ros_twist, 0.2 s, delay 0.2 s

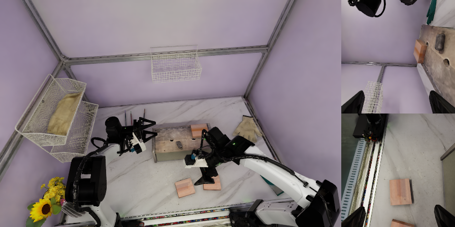R 174 -49 193, -15 65 -74, 99 13 -8, 91. L 375 113 244, 4 -100 0, -5 0 -100, 80. Camera -50 55 882, 63 -4 -78, -8 -100 -2

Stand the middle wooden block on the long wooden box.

right_twist: {linear: {x: -0.010, y: 0.007, z: -0.083}, angular: {x: -0.07, y: -0.02, z: 0.04}}
right_gripper: {position: 0.092}
left_twist: {linear: {x: 0.000, y: 0.000, z: 0.003}, angular: {x: 0.00, y: 0.00, z: 0.02}}
left_gripper: {position: 0.080}
